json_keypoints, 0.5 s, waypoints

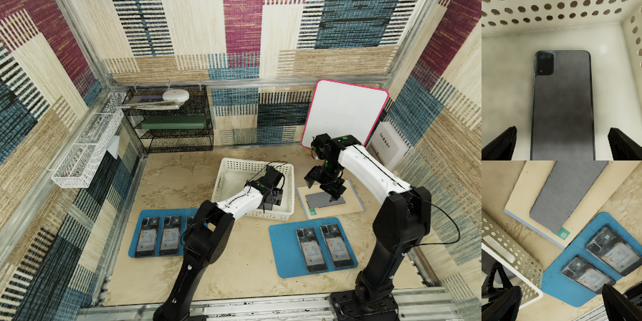R 338 -256 162, -1 -1 -100, -79 -62 1, 85. L 432 -74 47, 51 -22 -83, -39 -92 0, 91. Camera -72 88 879, 65 -7 -76, -14 -99 -2
{"right": {"points": [338.9, -255.0, 282.3, 379.0, -223.5, 161.6, 296.2, -288.7, 163.1]}, "left": {"points": [370.1, -47.8, 146.4, 410.2, -124.9, 46.8, 453.4, -22.8, 46.9]}}

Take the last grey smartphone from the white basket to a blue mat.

{"right": {"points": [339.2, -255.0, 282.3, 380.2, -223.1, 161.7, 296.5, -288.9, 162.9]}, "left": {"points": [373.9, -49.2, 118.5, 413.7, -126.8, 18.8, 457.5, -23.6, 19.0]}}
